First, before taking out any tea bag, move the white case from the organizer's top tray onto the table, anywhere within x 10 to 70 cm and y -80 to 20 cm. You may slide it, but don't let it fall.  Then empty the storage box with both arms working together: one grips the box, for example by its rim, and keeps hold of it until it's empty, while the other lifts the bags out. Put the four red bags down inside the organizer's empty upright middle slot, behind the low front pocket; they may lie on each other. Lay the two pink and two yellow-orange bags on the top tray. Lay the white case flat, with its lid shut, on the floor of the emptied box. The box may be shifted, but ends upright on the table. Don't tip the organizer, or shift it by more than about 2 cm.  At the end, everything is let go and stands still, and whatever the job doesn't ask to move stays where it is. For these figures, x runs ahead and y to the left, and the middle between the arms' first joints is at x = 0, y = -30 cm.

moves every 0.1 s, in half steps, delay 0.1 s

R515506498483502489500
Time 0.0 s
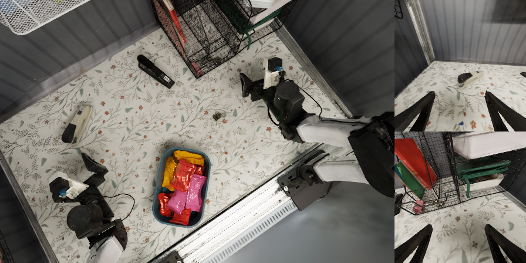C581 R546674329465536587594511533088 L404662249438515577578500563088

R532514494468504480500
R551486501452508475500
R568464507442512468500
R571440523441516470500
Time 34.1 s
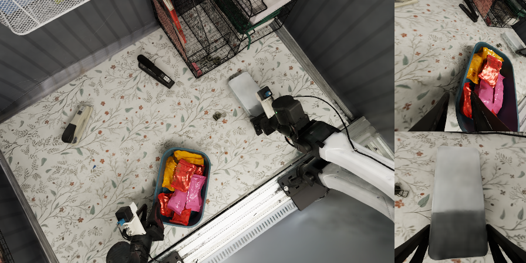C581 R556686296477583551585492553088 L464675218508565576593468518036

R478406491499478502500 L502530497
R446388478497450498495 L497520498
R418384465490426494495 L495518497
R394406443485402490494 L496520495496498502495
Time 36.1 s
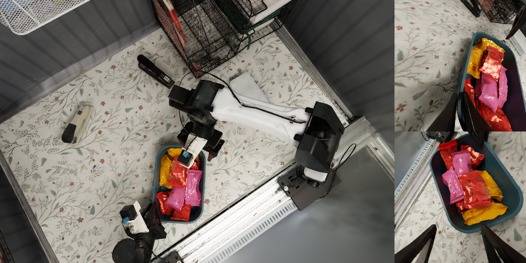C581 R501670257487579441411517542074 L464679218507565575593468519009

R473478479487496518500 L501500498500500500507
R475480480488498516500
R475482480487500513500
R477484483490500513500
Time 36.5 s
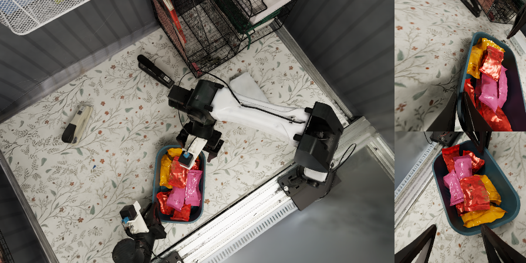C581 R500669256485577438410515540074 L464679218507565575593468519009

R480488487492500509500
R485494493496500507500
R491498499
R497504501
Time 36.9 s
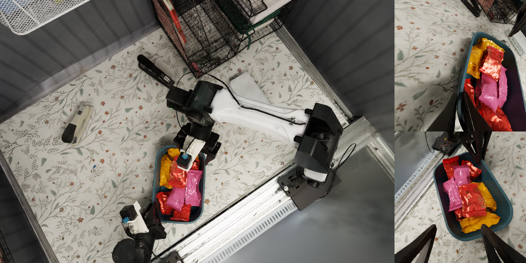C581 R498667254482574436409512540074 L464679218507566575593468519009

R499504502
R501506503
R502504501
hold
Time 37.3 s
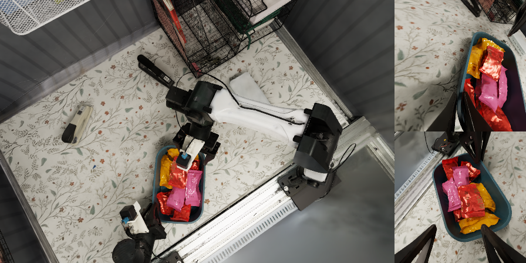C581 R498667254482574436409512540074 L464679218507566575593468519009

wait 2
R480512506503482502500
R457524508503464507500
R442544502505464508500
R455560486506470506500
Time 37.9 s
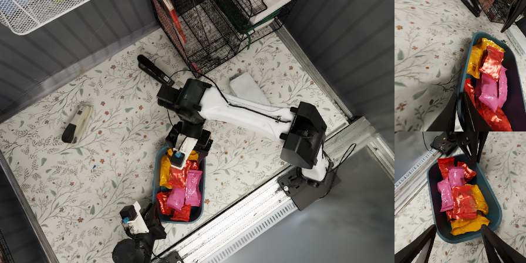C581 R489671256484574435405506530074 L464679218507566575593468519009

R491554469504482498500
R504542463502490497500
R508538468504496498500
R506538471
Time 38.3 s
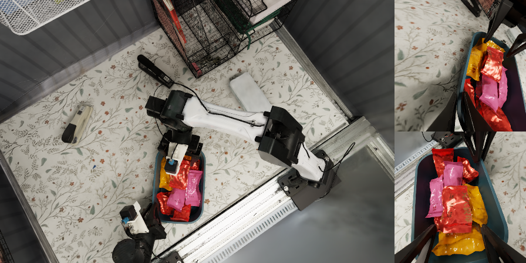C581 R487679251490574433403507522074 L464679218507566575593468519009

R510532469502498497500
R517532466503496492500
R520528472501498491500
R520526475500498488500
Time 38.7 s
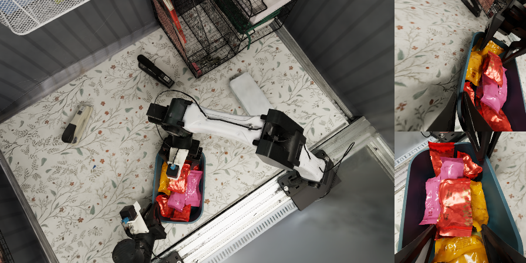C581 R486682248488574434402503521074 L464679218507566575593468519009

R523524479501498487500
R524522480500498486500
R526522481501498484495
R525520483501498484495
